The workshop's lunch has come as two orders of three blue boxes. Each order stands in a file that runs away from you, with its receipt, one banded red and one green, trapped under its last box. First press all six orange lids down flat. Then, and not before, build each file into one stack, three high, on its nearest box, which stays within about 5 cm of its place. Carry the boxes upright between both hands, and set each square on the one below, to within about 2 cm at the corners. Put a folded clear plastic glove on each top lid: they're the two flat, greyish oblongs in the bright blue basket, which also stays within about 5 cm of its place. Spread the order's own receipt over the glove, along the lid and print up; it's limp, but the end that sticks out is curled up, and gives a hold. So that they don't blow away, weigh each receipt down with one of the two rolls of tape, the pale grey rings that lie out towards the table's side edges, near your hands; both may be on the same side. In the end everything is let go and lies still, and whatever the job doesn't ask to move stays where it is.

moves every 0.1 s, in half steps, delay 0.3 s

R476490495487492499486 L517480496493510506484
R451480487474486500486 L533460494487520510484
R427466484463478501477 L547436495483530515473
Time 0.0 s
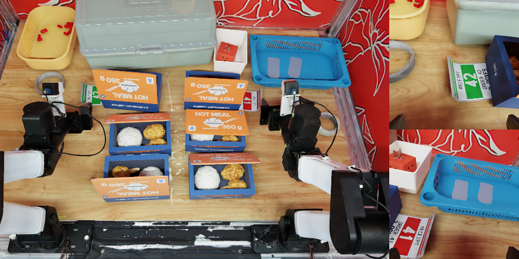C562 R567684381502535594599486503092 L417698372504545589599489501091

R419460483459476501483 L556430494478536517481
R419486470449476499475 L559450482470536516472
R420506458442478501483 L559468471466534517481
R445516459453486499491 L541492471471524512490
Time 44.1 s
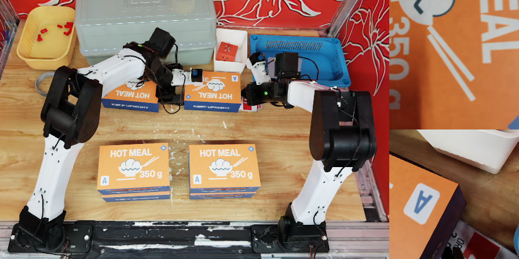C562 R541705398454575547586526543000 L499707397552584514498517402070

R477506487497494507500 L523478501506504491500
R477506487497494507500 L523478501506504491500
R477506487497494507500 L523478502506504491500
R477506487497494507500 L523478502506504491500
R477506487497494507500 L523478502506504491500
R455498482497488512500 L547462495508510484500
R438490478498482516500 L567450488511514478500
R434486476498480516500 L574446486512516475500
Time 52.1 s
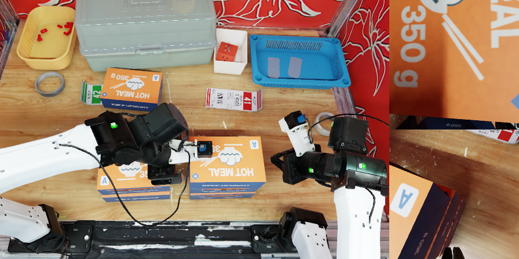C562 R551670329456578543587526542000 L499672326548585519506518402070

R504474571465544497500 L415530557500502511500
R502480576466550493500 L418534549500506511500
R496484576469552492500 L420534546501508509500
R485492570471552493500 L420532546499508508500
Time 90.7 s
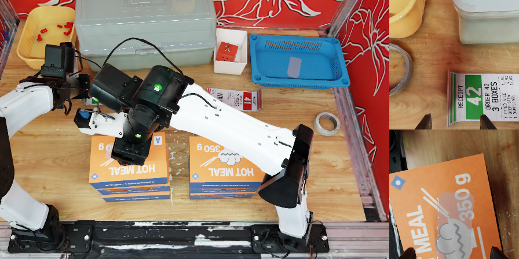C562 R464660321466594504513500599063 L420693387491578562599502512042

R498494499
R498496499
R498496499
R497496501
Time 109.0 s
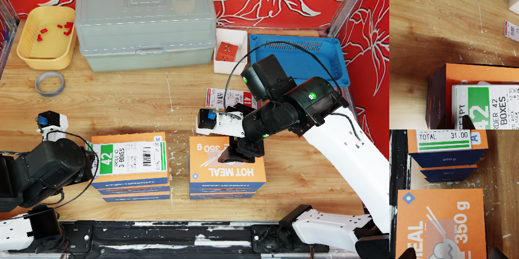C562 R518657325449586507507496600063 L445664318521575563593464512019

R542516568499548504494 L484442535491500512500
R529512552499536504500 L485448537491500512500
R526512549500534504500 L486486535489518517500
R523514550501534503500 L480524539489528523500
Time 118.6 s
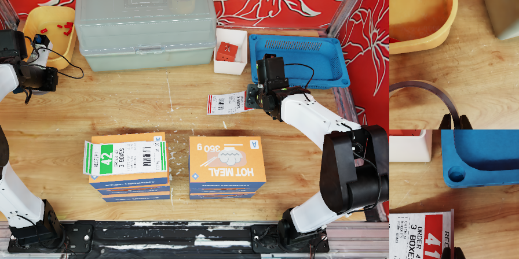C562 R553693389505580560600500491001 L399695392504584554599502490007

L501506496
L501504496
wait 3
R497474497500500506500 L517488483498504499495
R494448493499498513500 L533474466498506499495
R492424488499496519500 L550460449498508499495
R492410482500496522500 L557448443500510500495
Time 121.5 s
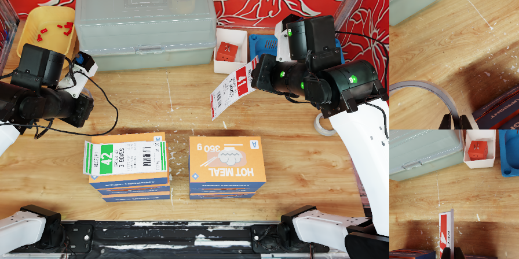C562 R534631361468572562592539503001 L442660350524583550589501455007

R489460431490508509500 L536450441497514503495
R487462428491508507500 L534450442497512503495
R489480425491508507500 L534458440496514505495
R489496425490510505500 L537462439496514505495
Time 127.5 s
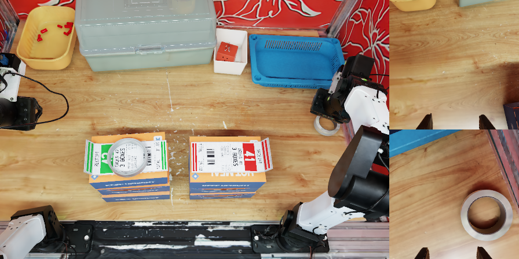C562 R600693377511592537592504462039 L409656344501582558600502495040

R517510507494512498500 L484504507497488501500
R514508503496510499500 L485504505497490501500
R509506499496508499500 L486504503497492501500
R506504496497506501500 L488504502497492501500
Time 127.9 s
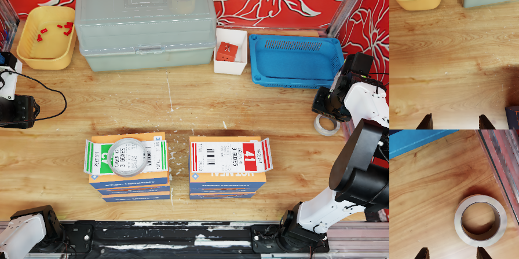C562 R603694378515593535591501459039 L408656344500582558600502498040

R503504497497506501500 L490502503497494501500
R503504497497506501500 L490502503497494501500
R503506497497506501500 L492502503
R503506497 L493502502
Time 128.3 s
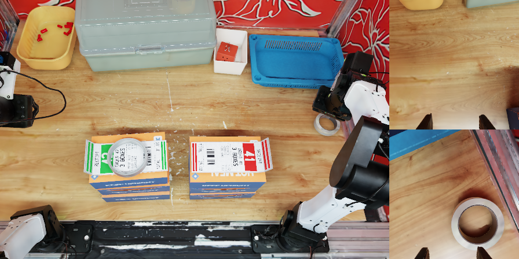C562 R603695379516593534591500458039 L407656344499582558600502499040

R503504497 L496498500
L497496501
hold
R500502496
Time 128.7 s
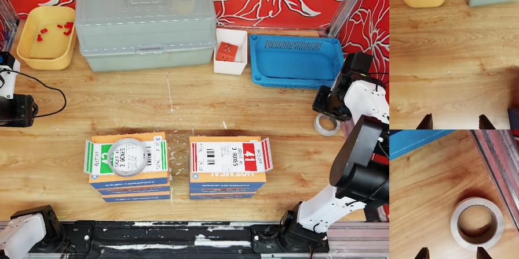C562 R604695379517593533590500456039 L406657344497582557600502501040

R498502495
R500502496
R500502496
hold
hold
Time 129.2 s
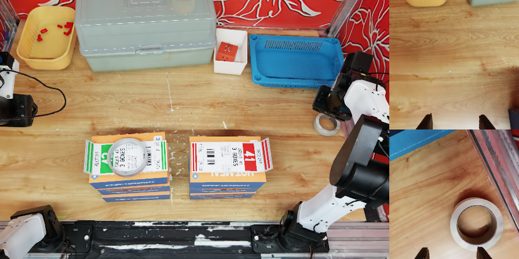C562 R604695379517593533589500455039 L406657344497582556600503502040

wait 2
R501530503497498501500
R504560506
R506572507
R504578506
R506568513
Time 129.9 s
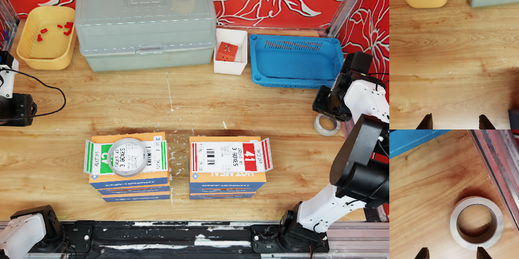C562 R604697379516593532589500455039 L406657345497582557600503502040

R506552517507496498500
R504540517507496498500
R502524512507496498500
R499514508505496498500
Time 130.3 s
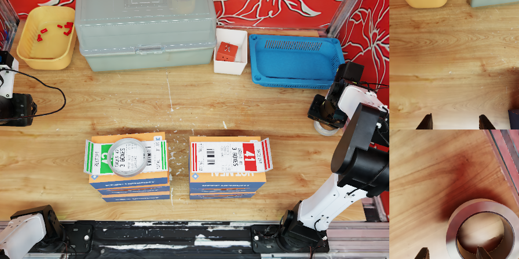C562 R605709379516594529589499455039 L406657345497582557600503502040

R497510503503496499460
R496512500502496501460
R494512498500496500483
R494512498500496500489
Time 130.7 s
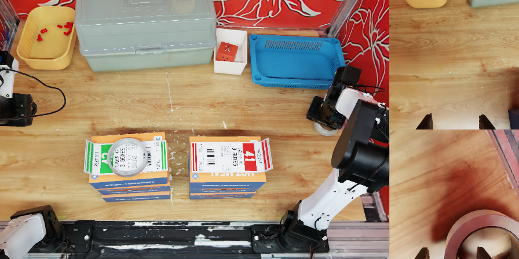C562 R606711380517593532589500455017 L406657345497582557600503502040

R494512498499496502489
R495512496499498502489
R495494496
R495478496
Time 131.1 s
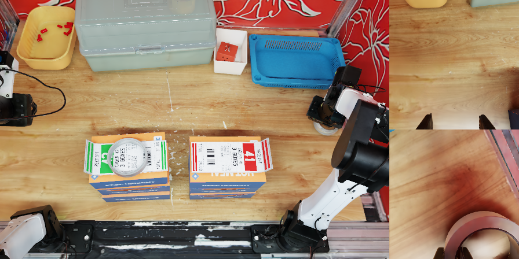C562 R606711381517593533589499455012 L406657345497582557600503502040

R493430491
R491382486
R494384493
R496410499505498498490
R493460491
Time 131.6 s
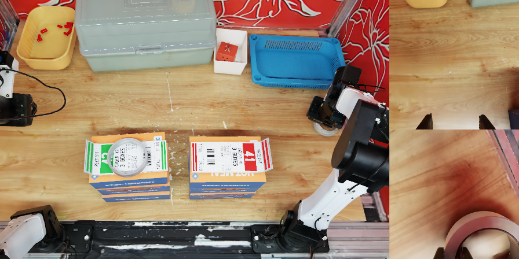C562 R605707379516594529590499455012 L406657345497582557600503502040

R491486486
R494484493
R496482499
R497482501
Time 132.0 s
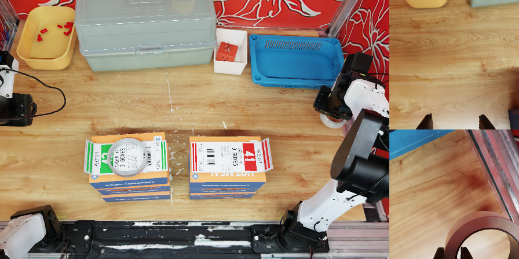C562 R605698380517593532590499456012 L406657345497582557600503502040

R500480506
R502480507507500498490
R503482508
R502490505
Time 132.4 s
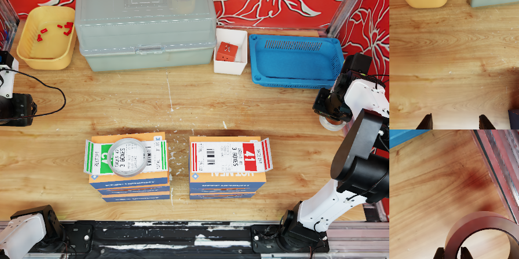C562 R605698378516594529590499456012 L406657345497582557600503502040

R500498504
hold
hold
R480490492500486500490
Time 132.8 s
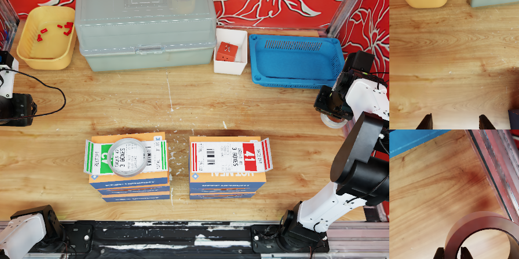C562 R605696379516593532590499456012 L406657345497582557600503502040

R455478482500472500490
R436468471500458500490
R419468460497450501490
R414480451491446501490
R413490448488446502490
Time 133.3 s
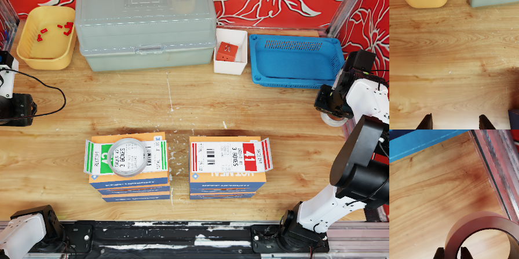C562 R601690379515592537593499464012 L406657345497582557600503502040

R414492447487444501490
R414492445486444503490
R414490445487444501490
R414486447488446502490
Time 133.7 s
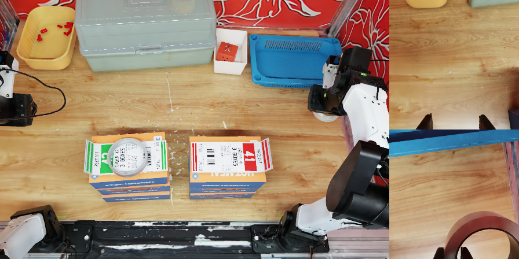C562 R588683374506591541599498490012 L406657345497582557600503502040

R415482449488448502490
R417478450490450503490
R419474455492454503490
R420470458493456502490
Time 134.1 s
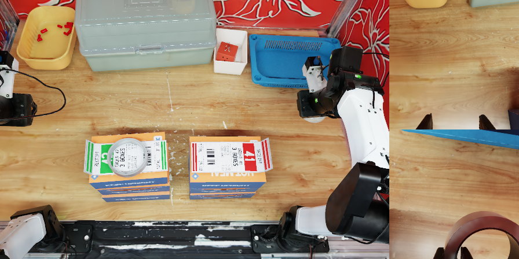C562 R575678367495592539599498517012 L406657345497582557600503502040

R420470458493460502490
R419470460493464502490
R422472458493470502490
R422472458492474503490
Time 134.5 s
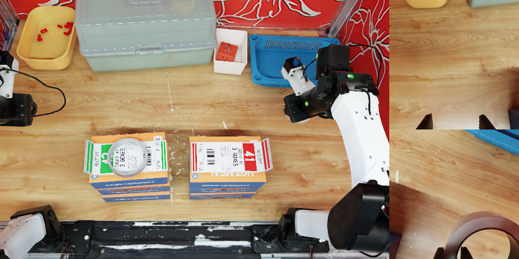C562 R562672362487592537592497539012 L406657345497582557600503502040

R425472462490478503490
R427472462491482501490
R428474465491488501490
R430478466489492500490
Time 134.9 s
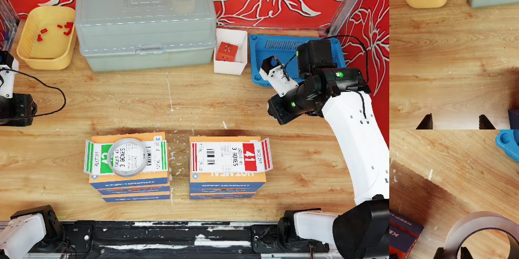C562 R548666356480592534583497555012 L406657345497582557600503502040

R434482465490494498490
R436484466488496497490
R439490459489496496490
R440492455489496496490
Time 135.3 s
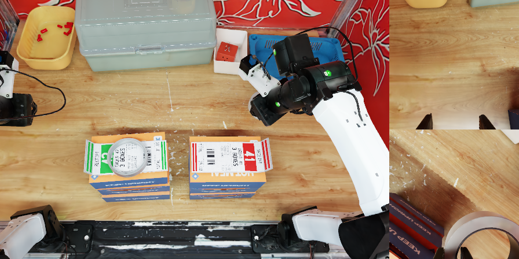C562 R535659351475591533576498564012 L406657345497582557600503502040

R448496447490496494490
R454500443490498494490
R464508434490498494490
R473512427491498494490
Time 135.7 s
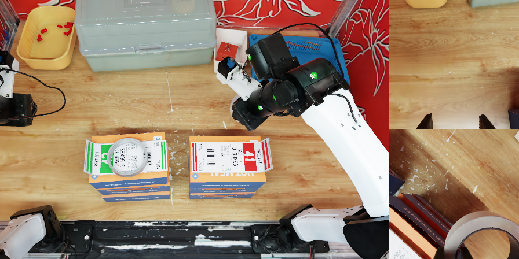C562 R523654343471591530571499571012 L406657345497582557600503502040

R484512421493500495490
R492518417494500493490
R497534419492502493490
R497548426493502491490
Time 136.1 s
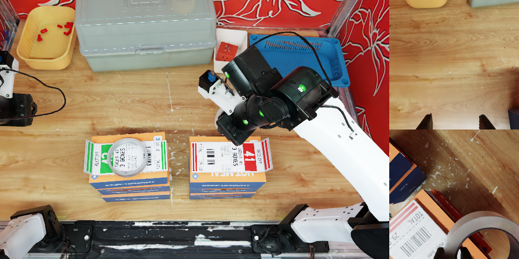C562 R516653332469591527565500576012 L406657345497582557600503502040

R502566451495506491490
R501574475497508492490
R501560498500510496490
R495542507501508498490
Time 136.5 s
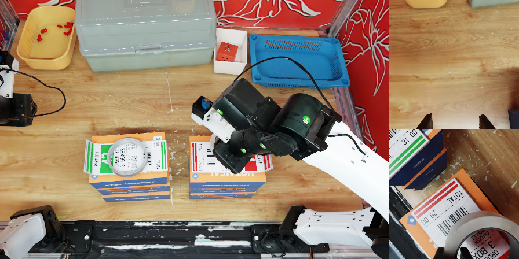C562 R514657317469592523561501579012 L406657345497582557600503502040

R492522510503506499514
R494514509503506499513
R498504506501504498529
R499498504501504496518
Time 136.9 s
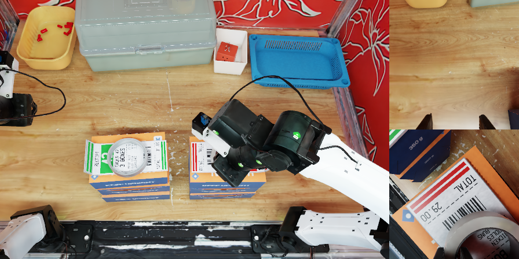C562 R515663317470593523563501578013 L406657345497582557600503502040

R501474503500504496510
R503450503
R526452510500508494500
R550470515499514491500
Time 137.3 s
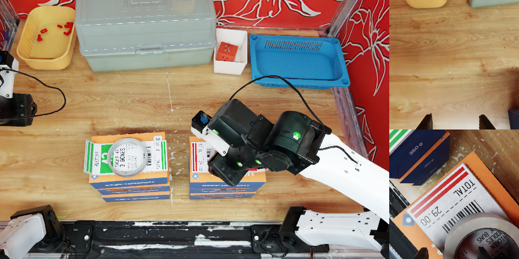C562 R514661317469592524564501577041 L406657345497582557600503502040

R575498521496518488500
R585506525498520488500
R585510525499518491500
R582514522498514493500
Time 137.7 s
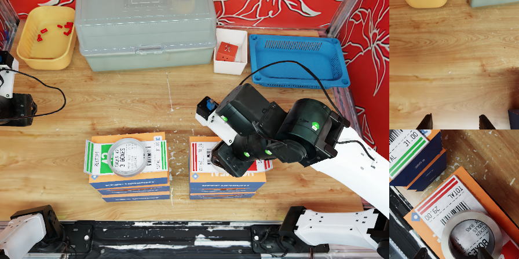C562 R518652321469591528568501573041 L406657345497582557600503502040

R579524523497514492500
R575528521495512491500
R571528522497512492500
R568526523496514494500
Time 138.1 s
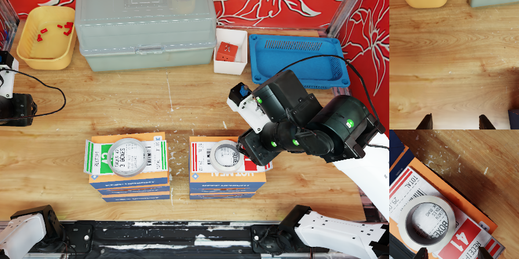C562 R532650328473589536578499562041 L406657345497582557600503502040

R568528523495516496500
R568528525497518497500
R565530526498520499500
R563528531500524500500
